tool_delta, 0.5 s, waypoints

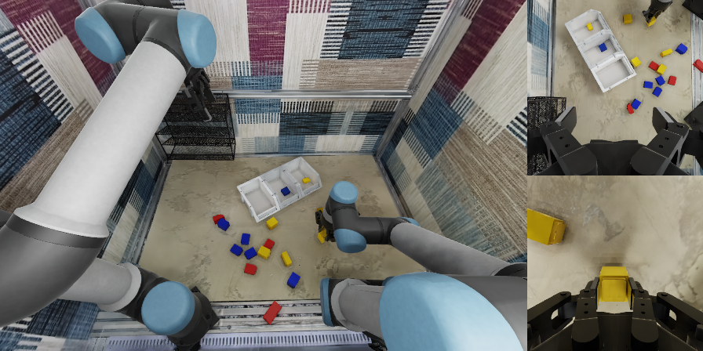R 235 827 376, 0 100 0, 50 0 -87, 30. L -155 364 542, 28 96 0, 2 0 -100, 85. Camera 884, -1 77 63, 100 1 0

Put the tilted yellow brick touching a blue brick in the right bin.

R572315435500500499470 L500500500
